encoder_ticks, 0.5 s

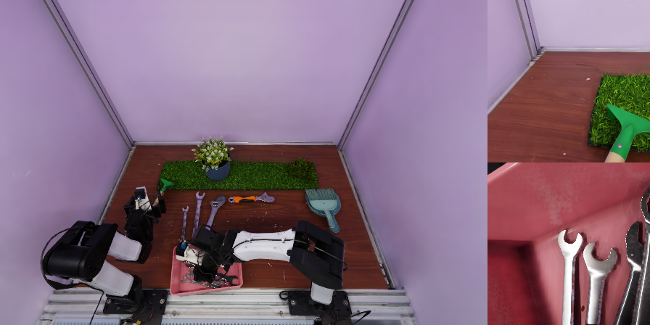R joints 71 101 60 -21 -22 5, 72 97 61, -21 51 -83, 91 -20 -35, 18. L joints -6 90 8 74 -22 4, 344 335 115, 95 28 -14, 27 -96 -12, 93. Camera -132 -65 886, 65 1 -76, 1 -100 -1
2852,3201,2735,1808,1802,2100,18,1985,3071,2138,2889,1802,2097,93

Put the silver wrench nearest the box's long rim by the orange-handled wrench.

2864,3257,2762,1811,1800,2118,17,1985,3071,2138,2889,1802,2097,93
